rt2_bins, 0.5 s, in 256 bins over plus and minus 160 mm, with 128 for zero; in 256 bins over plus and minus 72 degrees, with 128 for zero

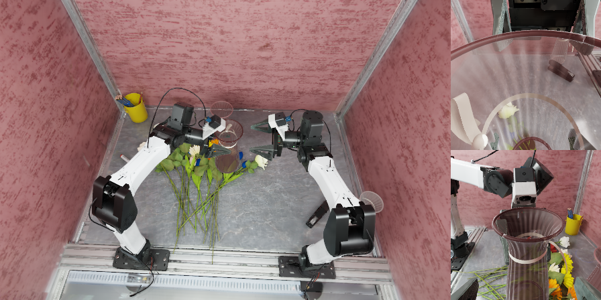R 343 -86 331, 5 100 -7, 100 -5 -2, 92. L 349 5 285, 3 -94 -33, -100 -4 2, 66. Camera -131 -8 988, 54 2 -84, 5 -100 1

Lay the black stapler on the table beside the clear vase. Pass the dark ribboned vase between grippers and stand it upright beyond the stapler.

0 133 150 128 128 127 125 0 128 128 128 128 128 128 183
